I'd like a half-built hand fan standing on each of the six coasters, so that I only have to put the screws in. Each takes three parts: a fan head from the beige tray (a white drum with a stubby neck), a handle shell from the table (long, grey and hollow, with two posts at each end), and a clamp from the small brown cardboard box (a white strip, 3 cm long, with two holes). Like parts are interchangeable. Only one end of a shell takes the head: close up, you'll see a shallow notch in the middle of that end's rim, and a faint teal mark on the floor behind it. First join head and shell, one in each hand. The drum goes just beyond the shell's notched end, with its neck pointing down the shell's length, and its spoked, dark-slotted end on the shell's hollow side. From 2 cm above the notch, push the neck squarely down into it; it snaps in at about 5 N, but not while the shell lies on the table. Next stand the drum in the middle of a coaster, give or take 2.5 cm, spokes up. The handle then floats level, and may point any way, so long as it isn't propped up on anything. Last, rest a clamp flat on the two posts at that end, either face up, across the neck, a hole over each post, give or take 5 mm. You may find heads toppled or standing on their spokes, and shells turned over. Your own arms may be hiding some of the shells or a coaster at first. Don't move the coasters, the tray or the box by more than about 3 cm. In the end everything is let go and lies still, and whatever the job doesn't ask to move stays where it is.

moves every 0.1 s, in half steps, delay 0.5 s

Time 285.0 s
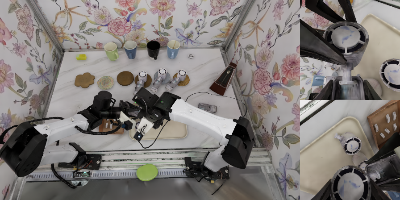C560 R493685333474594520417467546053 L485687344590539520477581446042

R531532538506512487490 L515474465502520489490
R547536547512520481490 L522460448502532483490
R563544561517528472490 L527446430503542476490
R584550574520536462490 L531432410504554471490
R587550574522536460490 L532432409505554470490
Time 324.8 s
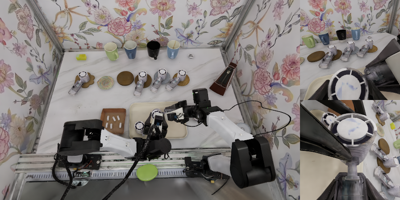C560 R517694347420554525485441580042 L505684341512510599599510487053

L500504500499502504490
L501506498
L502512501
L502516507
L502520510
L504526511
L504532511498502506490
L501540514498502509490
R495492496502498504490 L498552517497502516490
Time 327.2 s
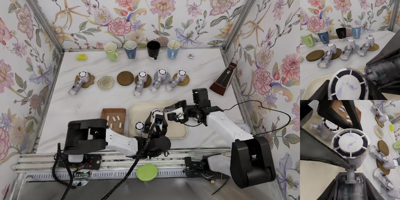C560 R516693347419553524486441580042 L505687343512511599599511487053

R476458479504482520490 L484560512494500532490
R479462482504486517490 L486554509493502529490
R483470485502488513490 L491546508496502523490
R488478489502492510490 L492538506497502519490
R491482492502494507490 L496532505497502516490
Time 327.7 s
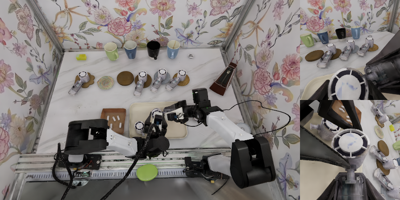C560 R516693347419553524486441579042 L505687343512510599599510487053

R494488495502496504490 L497528503497502513490
R498492496 L499522502496502510490
R501496498502498501490 L502518501498502509490
R503502500501500498490 L503512500498502506490
R503504500500502497490 L503508500497502503490
R503504500 L503508500
R503504500 L503508500
R503502500 L503508500
R503504500 L503508500
R504502501 L503508500
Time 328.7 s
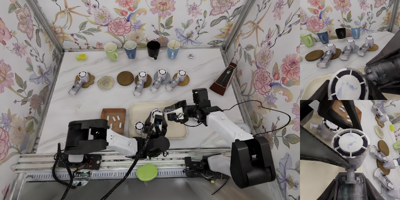C560 R516693347419553524486441580042 L505687343512510599599510487053

R504502501 L502508501
L502508501
L502506501
L501506498
L501504498
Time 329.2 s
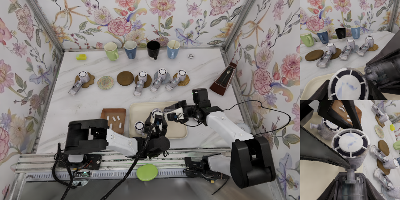C560 R516693347419553524486441580042 L505688343512511599599510487053

L500504500
L500504500
hold
hold
hold
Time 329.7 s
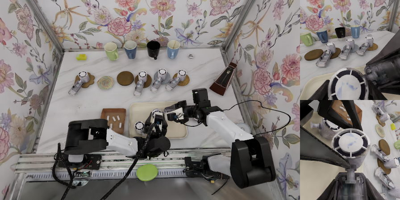C560 R517693347419554524485442580042 L505688343513511599599509486053

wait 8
R499500502502498501528
R499500502502498501528
R499498502502498501526
L499498502501498493490
R498502496 L499494502502498489490
L499494502502498489490
L500494500501498490490
R517492493 L502494501501498493490
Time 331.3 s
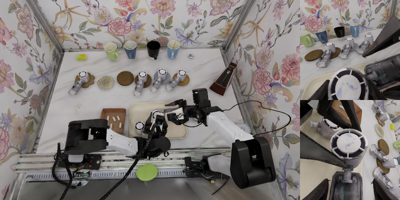C560 R517693347420554525485440579068 L505689343513512598598514485053

R535482491496500499500 L500496500501498496490
R548466470
R546446450497498500500
R531452447
R507474429492500501500 L495496517497500503490
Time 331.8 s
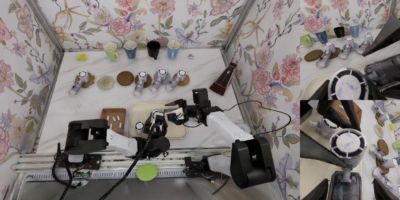C560 R517693347420554526485440578069 L505689343514512598598513484053

R489496413486504501500 L492494533495504506490
R485508399483510498500 L492490546492508509490
R488526404480520498500 L483484562488516514490
R496542422474530499500 L479474569484522518490
R502550438473536500500 L478470571481528518490
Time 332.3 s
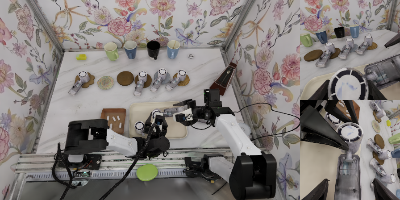C560 R526687344422555530487439578069 L505688343514511598598512485053

R512544465473540500500 L473472567482532521490
R518534489476542500500 L470482559480538523490
R523532501476544500500 L464490553479542524490
R517524502482534500500 L481494534483536520490
R520520507482534500500 L479496530484540521490
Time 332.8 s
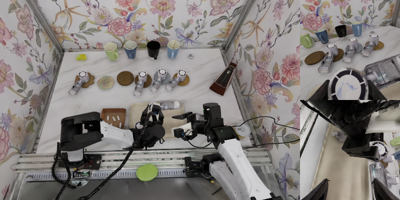C560 R523687326423554533491439579069 L501687355514518597597515483053

R525518511482538500500 L474498530483544522490
R525518511482538500500 L466498529483544522490
R528516514484540500500 L456494538483542522490
R532516518482544500500 L464498535482548527490
R531514516484540500500 L476502524485546524490
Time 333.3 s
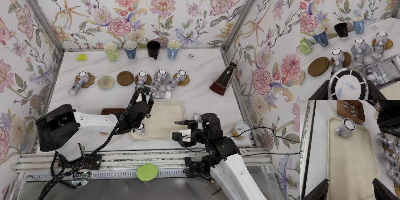C560 R525691323429556543508446584069 L491682370523530593593521470053

R534512516484540500500 L479496530484546521490
R535506518487540499500 L481486531484548518490
R534502519489538498500 L484478534487546515490
R535496520490540499500 L474482539487544512490
R536490523493540499500 L474500536481546513490
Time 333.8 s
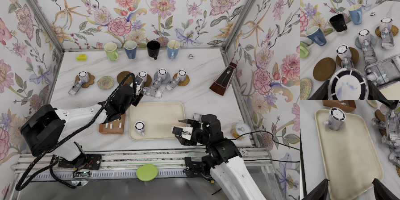C560 R529693326439560552527454584069 L479684380532545584584528453053

R537486525493540499500 L467514538477546514490
R527484521496532499500 L482510521482540508490
R530484521496532499500 L480504514483540504490
R531482522496532499500 L473502513483542501490
R534480522496536499500 L463498526482544500490
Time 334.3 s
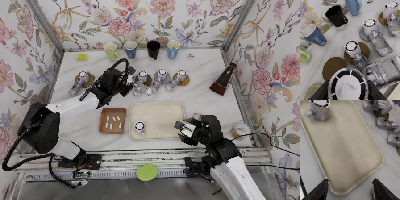C560 R535695329451565558544460581069 L469683391539557573572531438053

R528480519497530500500 L467496522486536498490
R531482519497532500500 L468500512486540495490
R532482518496534502500 L465502504484544491490
R535480520496538502500 L458502511481548488490
R531480519499532502500 L462498507486538488490
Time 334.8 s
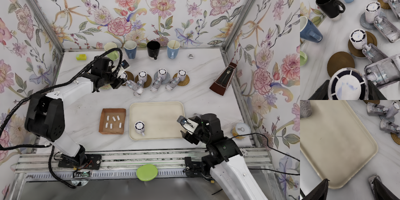C560 R540695331463568563557464574069 L458686400544568558559527424053

R534480519497536503500 L466504497483542485490
R537480519496540505500 L470510489480548483490
R537478519496540505500 L473510495480550480490
R537478519496542505500 L462524488481548476490
R538478517496544505500 L461534471480546472490
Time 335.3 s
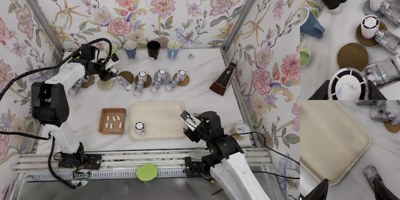C560 R544694333473571565568467565069 L445688410550573546548521414053

R535480518496542505500 L472532465481544467490
R536480516496544507500 L493544462485534468490
R536480516496546507500 L512552460488526471490
R535480515496544507500 L525544463493518475490
R535478515496548507500 L528526471494512476490
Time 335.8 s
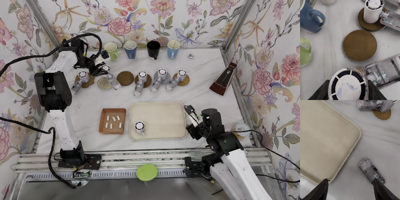C560 R549693335484574565581472552069 L433693417559576529530512405053

R538480515495552509500 L525510477496508478490
R539480516495558512500 L523496483496506478490
R541482517495560512500 L523496483493504481490
R539484516495562514500 L521496482493504481490
R538484515495562514500 L523496483493504481490
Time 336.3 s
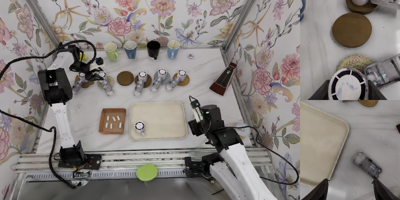C560 R554692337495577563592478534069 L426706415566573515516506402053

R536484513497562513500 L521496482493504481490
R535486512497562513500 L521496482492504482490
R533488511497562513500 L517496483492502485490
R533490511497562513500 L512496486494500489490
R532490509497562513500 L507496492495500493490
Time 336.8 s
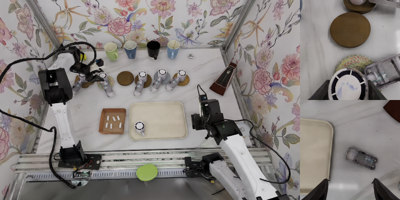C560 R559691340507582556599487505069 L427706415567572515515507401053

R530490511498562511500 L503494497
R529492509498562511500 L500494500
R529494509496562510500 L499494504
R527496508496562510500 L499496504
R527496508495562509500 L499496507
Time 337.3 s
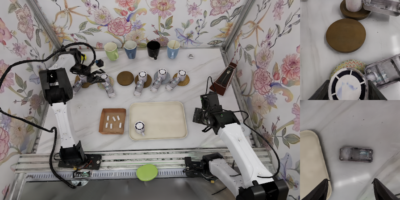C560 R563692341516587546596496473069 L429707412573567512514503401053

R527498508496562507500 L498496506
R529500507496564507500 L498496506
R523498504497548503500 L498496506
R518494500498530499500 L499496504
R514490499501516496500 L499498504
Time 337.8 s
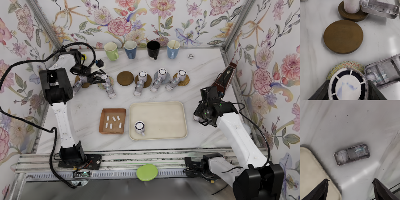C560 R566693343521592534581503442069 L430707411574567511514501401053

R514488499501510493500
R513488501501508493500
R513488501501506493500
R511490502501506493500
R510496501500504494500
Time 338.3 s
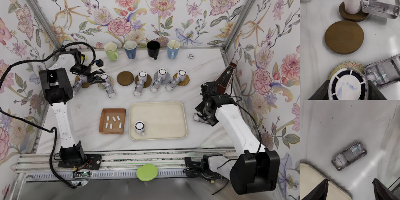C560 R569695344523594525563505422069 L430706412574567511514502401053

R507498498
hold
hold
hold
hold
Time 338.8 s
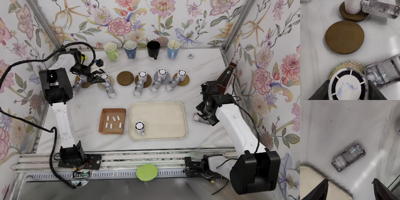C560 R570693344525593525560505420069 L430706412574567512514502401053

hold
R503506503499514504500
R508510507496530507500
R510512506495544509500
R510514506494552510500
R510514501495556509500
R511516499495558509500
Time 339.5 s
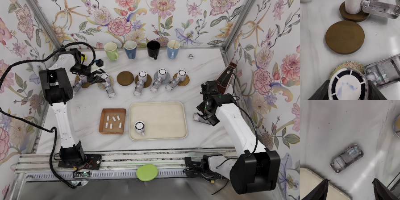C560 R570693344527593524559504419069 L430706412574567512514502401053

R511516496495558509500
R511516496493560508500
R511518496493560508500
R510518495495560506500
R511524491493560505500
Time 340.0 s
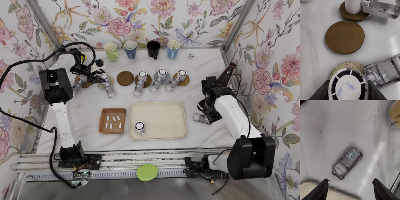C560 R573695346529595513535502406069 L430706412574567512514502401053

R508526491493560505500
R506532490493546505500
R503532487493530505500
R499530486496518505500
R496530489496512505500
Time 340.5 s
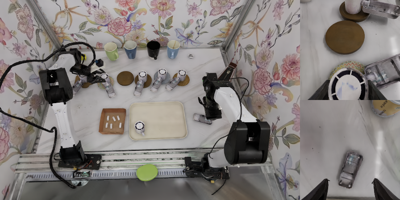C560 R576698348529596501500501400069 L430706412574567512514502401053

R495534485496508505500
R496538483493506505500
R496536480493506505500
R496536483493506505500
R496528483493504505500
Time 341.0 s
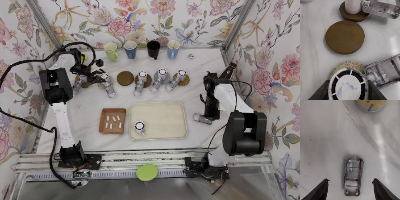C560 R578702348528596494477500403069 L430706412574567512514502401053

R496524483493504505500
R495518482493502505500
R493518481493502505500
R493518481492502506500
R493518481492502506500
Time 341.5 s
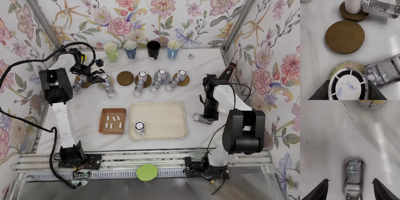C560 R579706349528596493474501403069 L430706412574567512514502401053

R495514482493502505500
R495510488495500503500
R495504493
hold
hold
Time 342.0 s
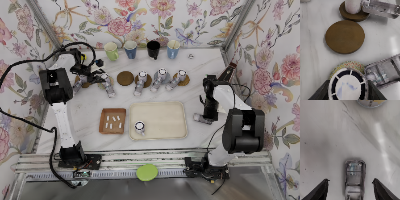C560 R579707348528596492473500404069 L430706412574567512514502401053

hold
hold
L500502500
L500504500
L500506500
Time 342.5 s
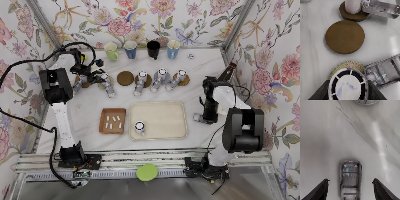C560 R578708347526596490473498404069 L430706412574567512514502401053

L500508500
L501510498
L501512498
L500514497
L501516496
L501518496
L501518493
L501520493
L502520491
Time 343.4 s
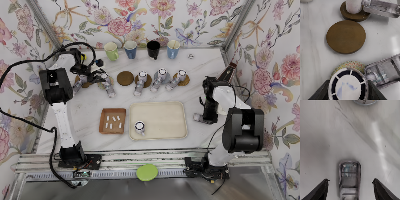C560 R578708346526596490473497404069 L430706413573567513514504401053

L502522491
L501522490
L501524490
L501526490
L502528489
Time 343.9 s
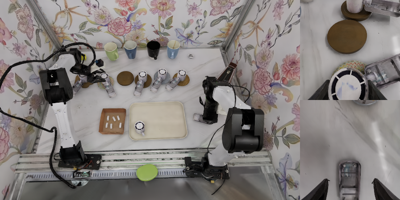C560 R578708346526596490473497404069 L430707414573567513514505401053

L500500500500500500490
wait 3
L500502500500500500514
hold
hold
L500502500500500500488
L500502500500500500487
L500502500500500500493
hold
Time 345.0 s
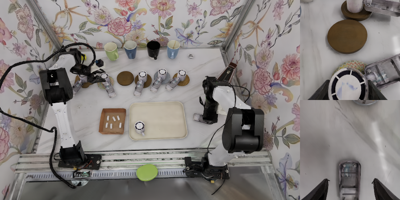C560 R578708346526596490473497404069 L430707414573567513514505401059

hold
hold
hold
hold
hold
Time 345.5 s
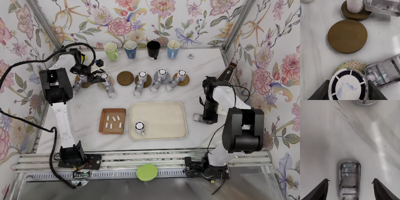C560 R578708346526596490473497404069 L430707414573567514514505401054

hold
R502518501500502500500 L500502500500500500518
R502536504 L500502500500500500518
R503552503500504500500 L500500500500500500510
R503558505
R504546511506504500500 L494480498
R502536515508502499500 L490460496
R502520515508502499500 L487444497
R502510513508502499500 L486438495
R502504510506502500500 L484444491
